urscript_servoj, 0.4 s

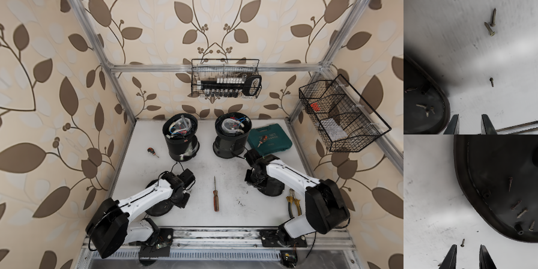R joints 25 90 56 -55 0 46, 236 -194 52, 2 1 -100, -36 -93 -2, 21. L joints -42 75 43 -61 0 -18, 144 183 52, -1 2 -100, -39 -92 -2, 22. Camera -97 55 909, 61 2 -79, 1 -100 -2
servoj([0.4353, 1.5667, 0.9759, -0.9662, 0.0073, 0.8069]) # right
rq_move(197) # right
servoj([-0.7276, 1.3025, 0.7587, -1.0656, -0.0079, -0.3218]) # left
rq_move(195) # left

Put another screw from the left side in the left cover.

servoj([0.5515, 1.5783, 0.8663, -0.8650, 0.0016, 1.1317]) # right
rq_move(195) # right
servoj([-0.8170, 1.4560, 0.7593, -0.9000, -0.0005, -0.6914]) # left
rq_move(194) # left
